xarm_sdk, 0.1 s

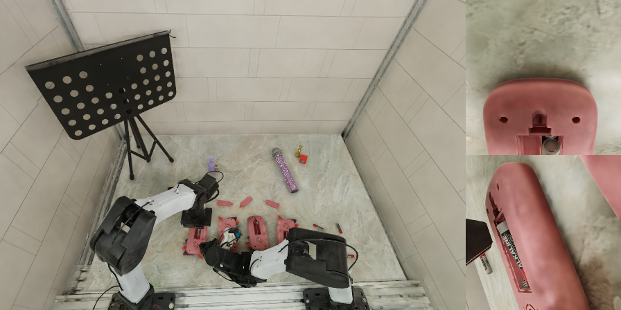R 179 127 32, 56 61 -56, -39 -41 -83, 0. L 249 146 46, -1 0 -100, -7 -100 0, 0. Camera -106 53 902, 63 -4 -78, -3 -100 3
right.set_servo_cartesian([178.7, 126.5, 32.0, -124.2, 0.4, -43.1])
right.set_gripper_position(0)
left.set_servo_cartesian([248.6, 145.5, 46.4, -179.9, 0.6, -4.3])
left.set_gripper_position(0)

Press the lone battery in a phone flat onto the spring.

right.set_servo_cartesian([177.8, 123.7, 26.3, -125.7, -0.3, -43.1])
left.set_servo_cartesian([248.6, 145.5, 36.4, -180.1, 0.3, -4.3])
